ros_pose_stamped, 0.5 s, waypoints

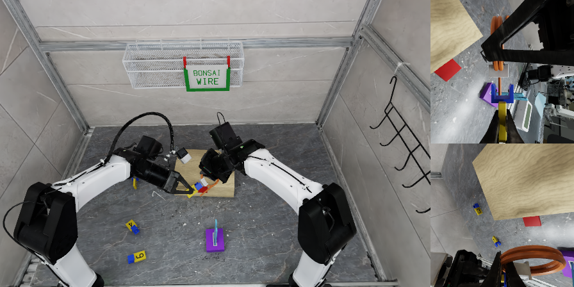R 342 -20 192, 28 54 -79, -34 -71 -61, 7. L 282 29 177, -16 -83 -53, -53 -39 76, 7. Camera -129 -58 885, 65 0 -76, -1 -100 -1
right_pose: {position: {x: 0.3423, y: -0.0203, z: 0.1922}, orientation: {x: -0.922, y: 0.213, z: -0.077, w: 0.313}}
right_gripper: {position: 0.0072}
left_pose: {position: {x: 0.2818, y: 0.0291, z: 0.1769}, orientation: {x: 0.830, y: -0.278, z: 0.067, w: 0.479}}
left_gripper: {position: 0.0073}

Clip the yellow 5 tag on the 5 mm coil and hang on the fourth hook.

right_pose: {position: {x: 0.3424, y: -0.0200, z: 0.1927}, orientation: {x: -0.922, y: 0.213, z: -0.078, w: 0.314}}
right_gripper: {position: 0.0000}
left_pose: {position: {x: 0.2844, y: 0.0263, z: 0.1737}, orientation: {x: 0.831, y: -0.276, z: 0.064, w: 0.479}}
left_gripper: {position: 0.0000}
